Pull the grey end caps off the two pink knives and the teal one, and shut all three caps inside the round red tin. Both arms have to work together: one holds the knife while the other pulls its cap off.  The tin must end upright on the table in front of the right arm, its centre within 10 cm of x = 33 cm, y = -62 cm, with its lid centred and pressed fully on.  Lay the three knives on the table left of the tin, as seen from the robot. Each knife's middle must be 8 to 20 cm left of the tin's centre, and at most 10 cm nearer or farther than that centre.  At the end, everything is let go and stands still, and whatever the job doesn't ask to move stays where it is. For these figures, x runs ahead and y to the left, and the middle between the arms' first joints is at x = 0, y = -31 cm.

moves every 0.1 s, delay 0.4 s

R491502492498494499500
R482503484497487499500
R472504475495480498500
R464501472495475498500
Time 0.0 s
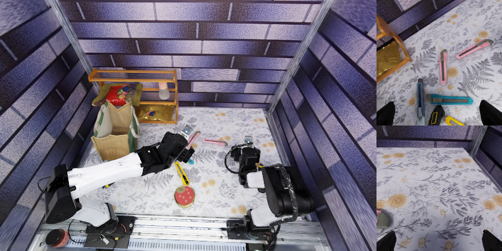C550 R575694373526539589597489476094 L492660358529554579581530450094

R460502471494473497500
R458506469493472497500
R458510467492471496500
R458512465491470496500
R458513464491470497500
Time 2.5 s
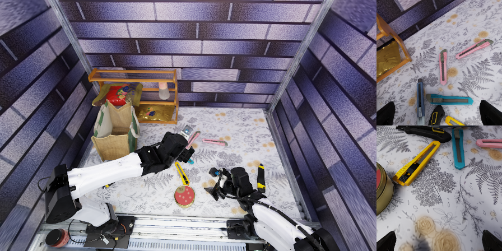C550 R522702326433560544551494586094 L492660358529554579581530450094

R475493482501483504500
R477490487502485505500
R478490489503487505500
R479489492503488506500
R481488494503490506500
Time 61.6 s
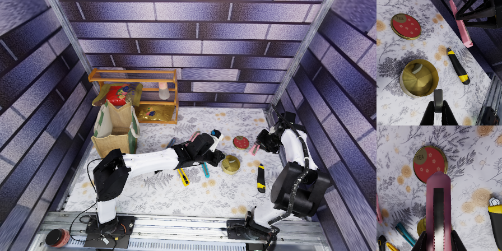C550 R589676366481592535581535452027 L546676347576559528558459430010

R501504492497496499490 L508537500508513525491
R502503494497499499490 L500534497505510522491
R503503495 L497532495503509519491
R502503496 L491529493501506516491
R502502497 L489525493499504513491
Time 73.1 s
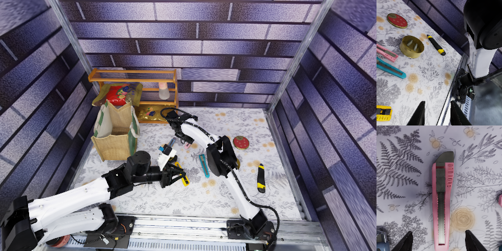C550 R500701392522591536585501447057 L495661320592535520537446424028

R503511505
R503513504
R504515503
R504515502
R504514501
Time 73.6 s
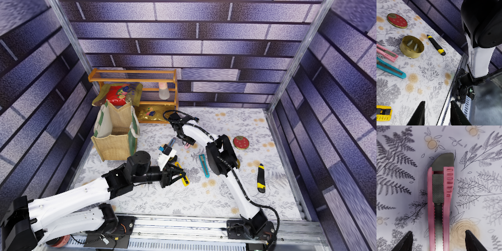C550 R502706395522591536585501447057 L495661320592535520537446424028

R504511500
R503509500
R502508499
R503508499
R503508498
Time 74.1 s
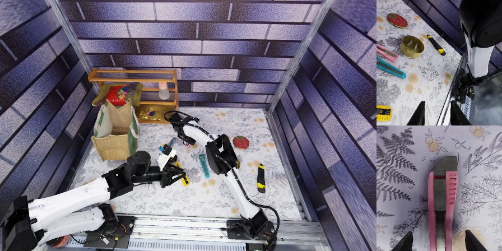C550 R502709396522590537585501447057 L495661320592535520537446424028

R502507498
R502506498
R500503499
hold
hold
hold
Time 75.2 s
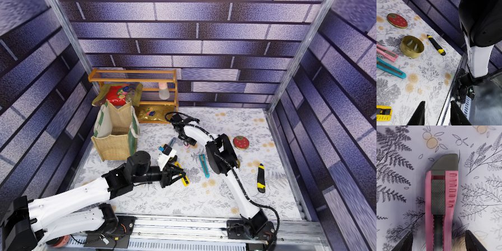C550 R503711396521591535586500448048 L495661320592535520537446424028

R501500500500500500474
R500499500
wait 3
R503488496
R506477493
R513459485
R520440478
R524433473501486504490
R525433472501472510490
R528448470502456514490
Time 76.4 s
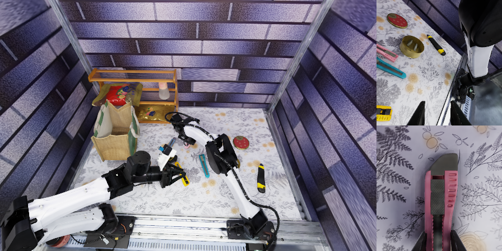C550 R503711395522591535586499448027 L495661320592535520537446424028

R523461474503445517490
R516471477512438516490
R508473479521434515490
R504471479531433513490
R502466483538434512490
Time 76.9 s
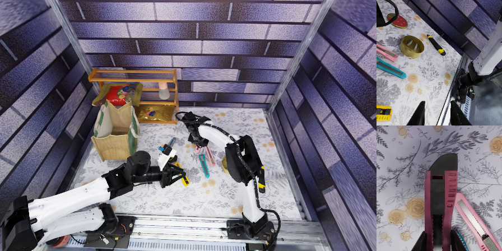C550 R519695378507595530597501475027 L495661320592535520537446424028

R503462487546437508490
R503462488552439505490
R503463487556442501490 L511504514
R504462486558444499490 L523509528
R504461486562448494490 L538514547
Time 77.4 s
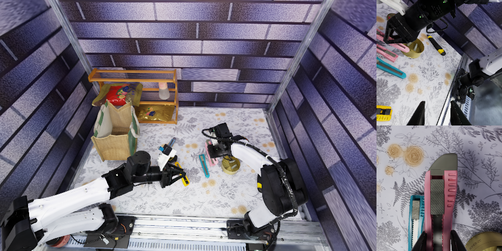C550 R531694362470587539589511544027 L495661320592535520537446424028

R504461484564451491490 L549510557502502498500
R501463483561457490490 L550497549505503494500
R500465484557461490490 L548492537507504493500
R497468487548468492490 L536489518507504493500
R496472488540473494490 L529490509506504495500
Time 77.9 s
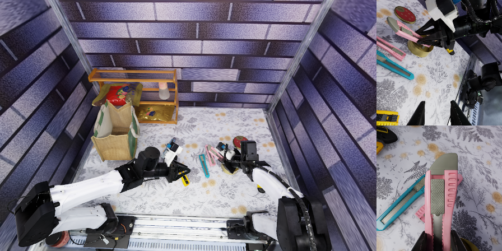C550 R539691353447565554555478580027 L501670330589541520542444428028

R492475491530480497490 L519491503504503496500
R491478493521485499490 L514492500503503497500
R491481495515489500490 L510494500503502498500
R493483497511492501490 L509496499502502499500
R494484498510494501490 L509497499
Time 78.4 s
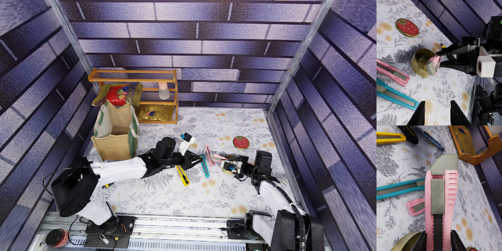C550 R544687347434544561523434572026 L514672342590537521540445427028

R494485498508495502490 L509497499
R495487498507496502490 L507497500
R497492498504498501490 L504498500
R498497499
hold
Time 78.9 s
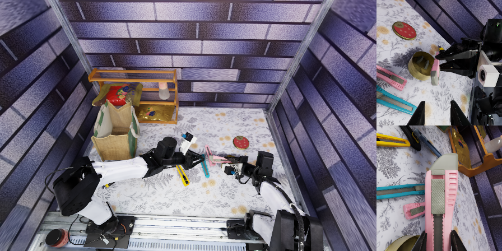C550 R542684346429538560515426565026 L516671342591535521538445426028

R500503499
R500503499
R500502500
hold
hold
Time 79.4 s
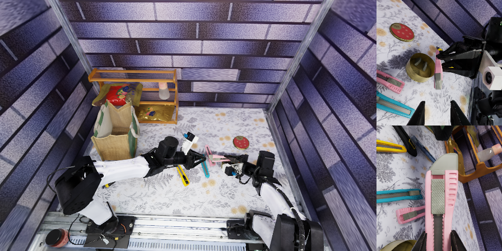C550 R541681346428534560515423562026 L517670342591535520537446425028

L506503501
L511505502
L517506504501500499500
L518507505
L515504505
L512501505
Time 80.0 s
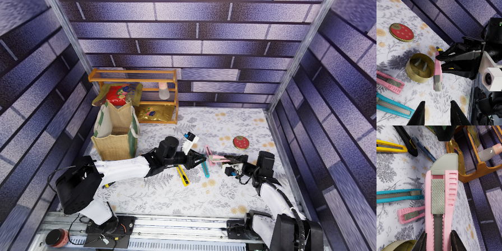C550 R541681346428535560515423562026 L518671342592535520537446424028

L507498504
L505498504
L502499503
L501501502
hold
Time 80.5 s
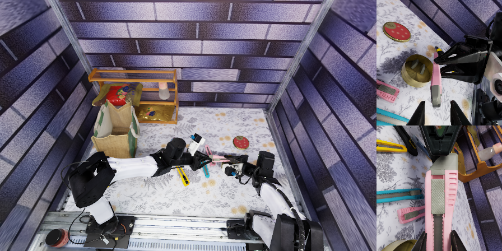C550 R541681346428535560515424563026 L524673342592535519536447423028

hold
L499501501499498500472
L499501501499498500472
L500500500499499500488
L500499499499500499491
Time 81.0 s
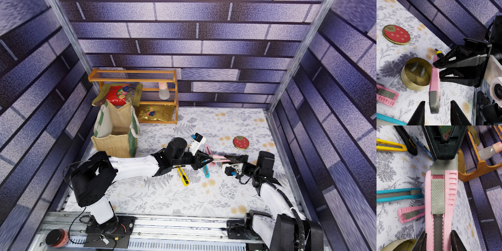C550 R542682346428535560515424563027 L525673343592534520536447423028

L500499499499500499491
L500499499499500499491
hold
hold
R503501501 L496498498
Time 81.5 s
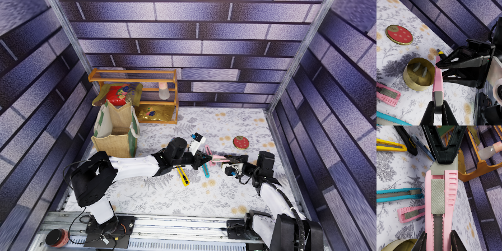C550 R542682346428535560515424563027 L525673344591535521538447424010

R506502501 L493497497
R510504502 L486495495
R515504504 L480492493
R520505506 L474489492
R526506510503504496490 L470488494
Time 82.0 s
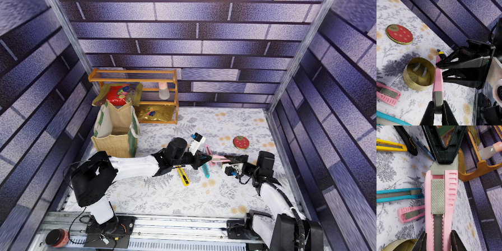C550 R542682346428535560515424563027 L525674344591534521538446425010

R537509514496513495490 L467491497
R534506510490514496490 L469493498500499503491
R532499505478519500490 L490505500501501508491
R537497502467527503490 L507516504502502514491
R542497499459535506490 L530525511505503521491
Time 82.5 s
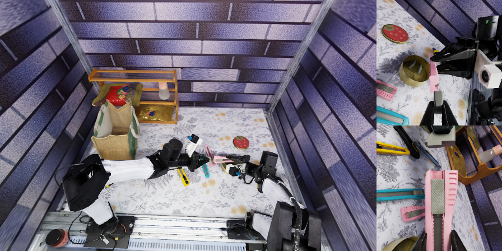C550 R548684347428534560518426565027 L519669341593531521535446424010

R543499496455540509490 L547532518508503527491
R544502493454544510490 L553540519510504532491
R545504491454547510490 L549546520511503535491
R546505491455550509490 L539547520510502535491
R547506491457551508490 L532546519510501535491
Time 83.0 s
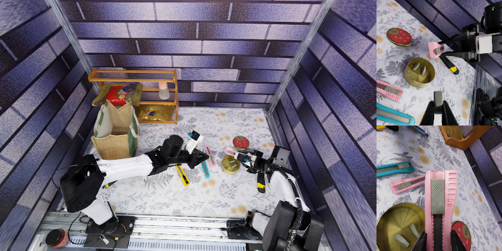C550 R560679351444550566538445574027 L524669343591537520538452421010

R543505490463548506490 L523543516508501532491
R539505489468544504490 L518541514507501531491
R530505488475535502490 L510538511505501528491
R523504489481528501490 L505535509504500525491
R514504490487518500490 L496533505502500522491
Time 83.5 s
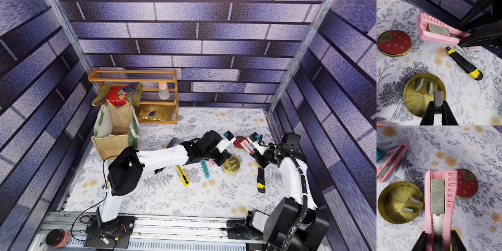C550 R578676353475579555584489553027 L553679350576560523543480412010

R508502493493511500490 L492529504501500520491
R504501495496505500490 L488524502500500516491
R503500497498503500490 L486520501499500513491
R502499499 L484518499499500511491
R502499500 L486515500499499509491
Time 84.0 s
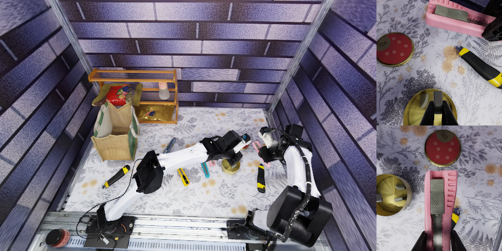C550 R586677351489590542597501525027 L562686353565571527544495410010

R502499501 L489513501499499507491
L490513500499500507491
L491511500499500506491
L493509501500500504491
L496505502
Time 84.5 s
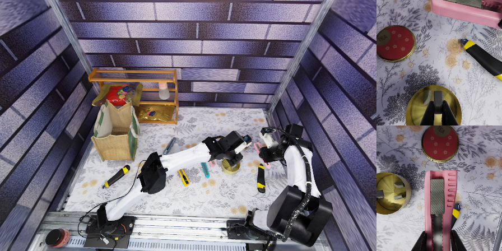C550 R587677350489591541597501523027 L561688354560575528544498410010

L498502502
L499502501
L499502500
hold
hold
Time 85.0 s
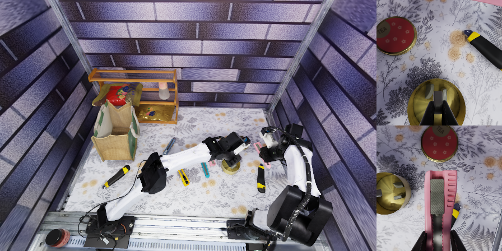C550 R587677350489591540597501523027 L559690353557577528544500410010

hold
hold
L501497500
L501497500
L502496500
L502496501
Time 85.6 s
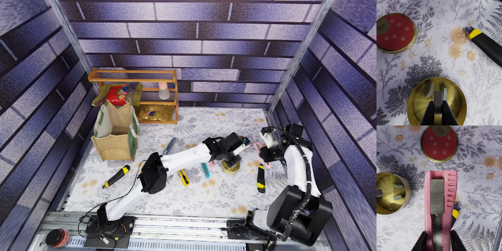C550 R587677350489591540597501523027 L559691353556578527544500410010

L502495501
L501495501
L501495500
L501496500
L501496500
L500496500
L500503501
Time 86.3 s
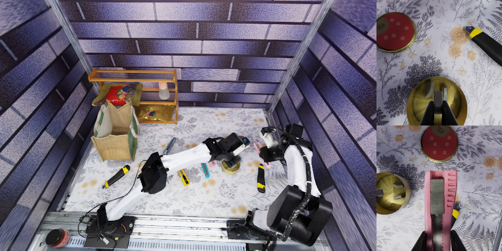C550 R587677350489591540597501523027 L559692353556578527544500410010

L500510501
L500521501
L499528500
L501523501
L502515502
L504508502
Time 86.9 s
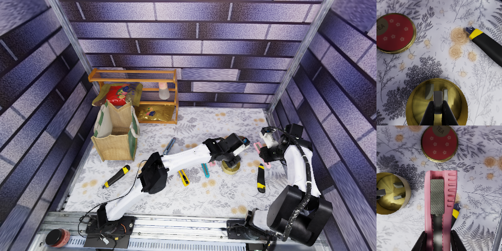C550 R587677350489591540597501523026 L559695353556578527544500410010

L503510501
L501510500
L500510500
L499509500
L499508499
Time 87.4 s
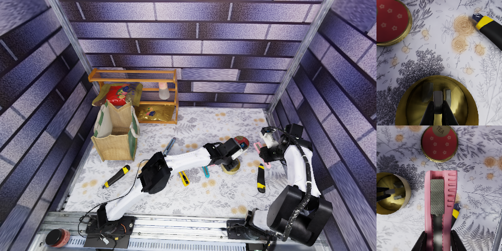C550 R587677350489591540597501523026 L559702353557578527544500410010

L498508499499500502514
L498508499499500502513
L498508499499500502511
L498508499
L498507499
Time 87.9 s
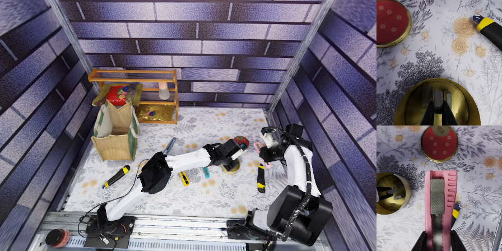C550 R587677350489591540597501523026 L560702354558577528544500410011

L498507499
L498507499
L498507499
L498496499
L499483499
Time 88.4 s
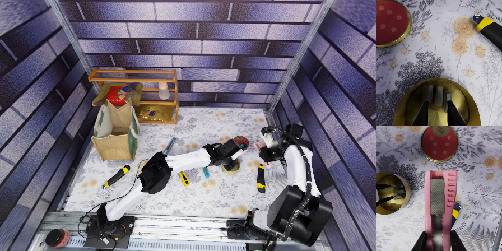C550 R587677350489591540597501523026 L559702354557577528544500410022

L494465496499498498500
L489451493499497495500
L465448479495492490500
L447438467492487483500
R481503496 L440428461491484475500
R463506493 L449420465492482468500
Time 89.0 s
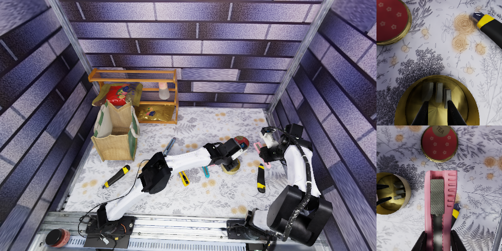C550 R587677350489591540597501523026 L558702353555579527544500410022

R441511488 L454425467491483465505
R429513483 L451434466489483467505
R428514483500505500490 L447441464487484468505
R432515484500508500490 L445443464486484469500
R435515486500510500490 L443444464485485470500
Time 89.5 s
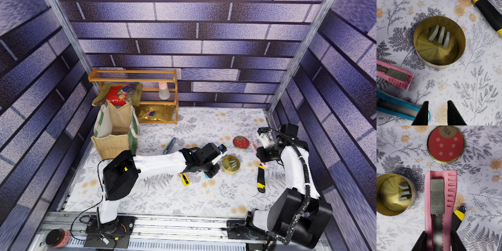C550 R577678350488591540596501527026 L529688337560576526559481421023

R436515487501512500490 L441446463485486471500
R436515489502513500490 L443452464484488474500
R436517490502513500490 L443460465483489477500
R437521491502514500490 L454473471485492483500
R437520493503513500490 L463485477486494488500
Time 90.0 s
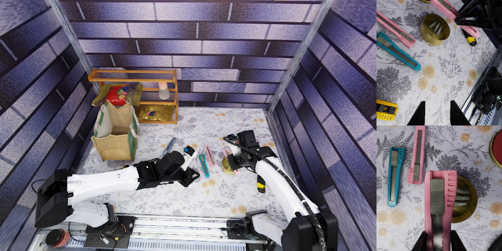C550 R547682344485592537594502534026 L506673324574562528562454437028

R450521500505513501490 L478497486489496494500
R463524505507512503490 L488503492492498498500
R482531508507511503490 L495503496495499499500
R494537508506508502490 L497501497497500498500
R500538505505506500490 L497499498
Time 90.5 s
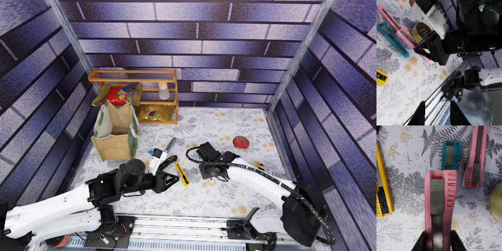C550 R515693336489594534595500532026 L486658313584545529554430454028

R501534504505504500490 L498498498
R499523505505503501490 L498496499
R499516504505502501490 L499495499
R500511503504502500490 L499496500
R502509501504502499490
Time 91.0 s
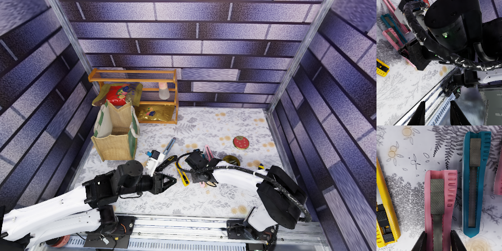C550 R512706338490593536597501524026 L485660312583548527555428458028

R504508499503502498490
R506507498502502498490
R507506498502501498490
R507506497502501497490
R507506497502501497514
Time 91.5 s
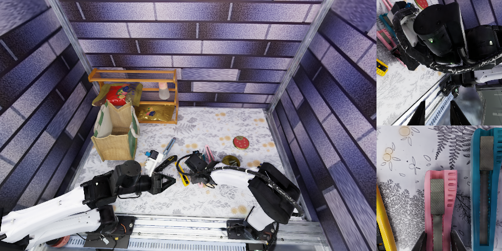C550 R510709339488591539597503524026 L485659312584546527554427458028

R505504498502501497511
R503501500501501499510
R502500500
R502501500
R502501499
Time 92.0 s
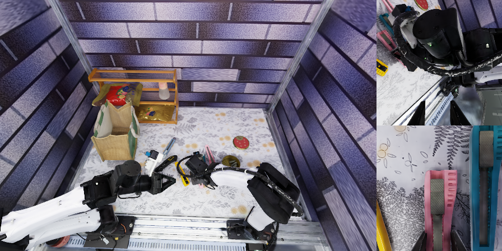C550 R511711339489591540597501524037 L485659312584546527554427458028

hold
hold
hold
hold
R500487498
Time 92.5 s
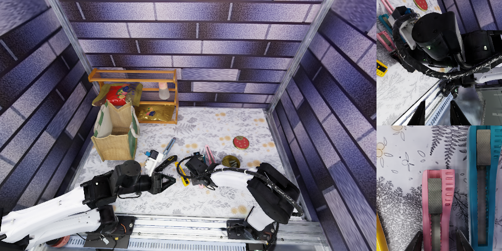C550 R511711339490591540597500523037 L485659312585546527553427458028

R501475496
R513462502499501500504
R521452511498503501500
R541463526495504500513
R558479535491504498511
R567493537488503496516
R564496537487500497511
R557496539487497499516
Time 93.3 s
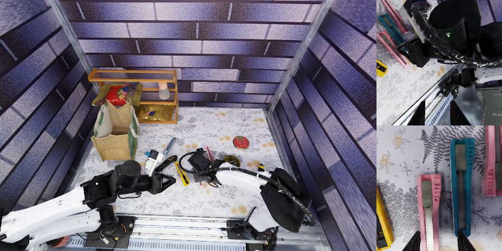C550 R518699342491591541599502517045 L485659312585546527553427458028

R556497540487497500510
R557497540488497501516
R557496540488497501511
R557497540488497501516
R557499540487498502511
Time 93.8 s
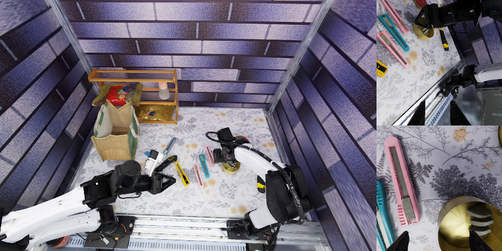C550 R546697359500595531600499502068 L485659312585546527553427458028

R541513526489497502508
R524527512491496503500
R505533498493495503500
R496532497496494503500
R494525499498495503500
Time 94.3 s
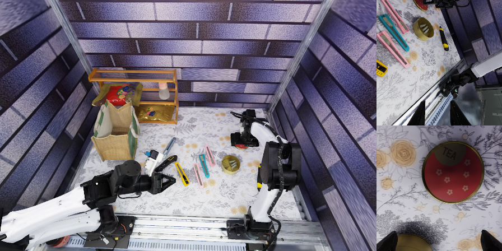C550 R576697381504598520600498493092 L485659312585546527553427457028

R494519501499496503500
R495514503500497503500
R495511501500497504500
R495509499499497504500
R494508499498497504500
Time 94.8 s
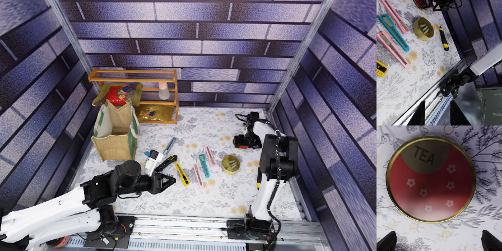C550 R579707379503599514600497495093 L485659312585546527553427457028

R494507499498497503500
R494507498498497503500
R494506499498497503500
R495505499498497503500
R497503499499498502500
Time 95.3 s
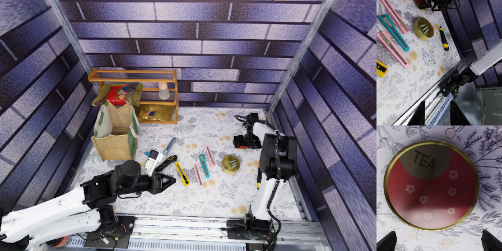C550 R579708380503599515600498495093 L485659312585546527553427457028

R498500499
R499498500
hold
hold
hold
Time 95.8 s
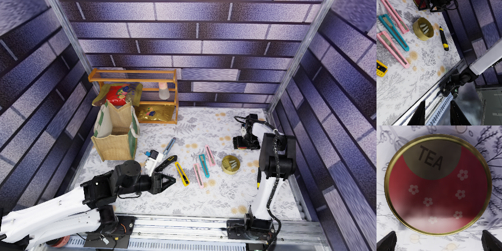C550 R577710379500599513600500497093 L485659312585546527553427457028

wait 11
R501501503
R501502505
R501503509
R501503512
R501504514
R501508510
R501510508
R500509508
R500507509
R500507507
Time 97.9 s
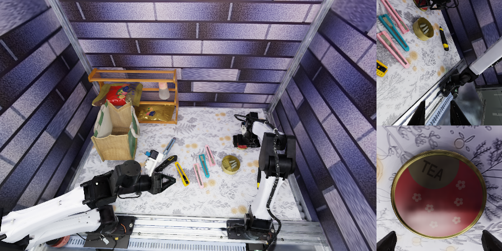C550 R578709383500599516600500498093 L485659312585546527553427457028

R501508504
R500508502
R500508502
R500508503
R500508503
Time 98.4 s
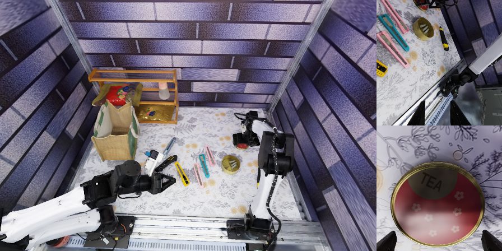C550 R578709385500599515600500498093 L485659312585546527553427457028

R500507502
R500504501
hold
hold
hold
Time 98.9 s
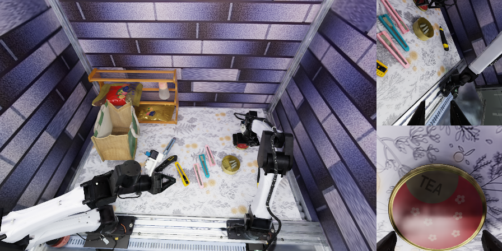C550 R578711385500599514600501498093 L485659312585546527553427457028

hold
hold
R500500500500500500460
R500500500500500500460
R500500500500500500460
R500500500500500500460
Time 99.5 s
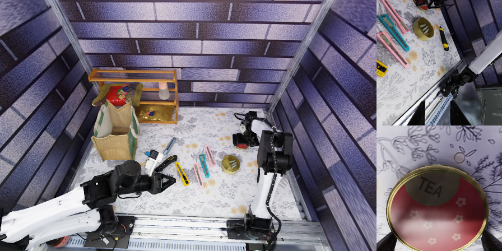C550 R578711385500599514600501498093 L485659312585546527553427457028

R500500500500500500460
hold
hold
hold
hold
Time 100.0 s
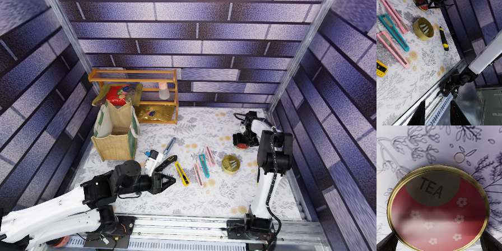C550 R578711385500599514600501497090 L485659312585546527553427457028

R500486500
R500473499
R497456493
R493445485500499500490
R484451467500497500490
R476461455501495500490
R471477445501493500490
R471491441500493500490
R473496444500494500490
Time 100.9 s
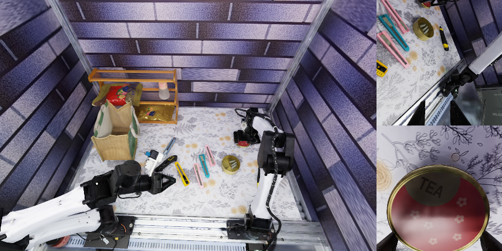C550 R577701383499599512600501498090 L485659312585546527553427457028

R474495449502494500490
R475493456504495500490
R477494459504496500490
R483495468504497500490
R488497475503498500490
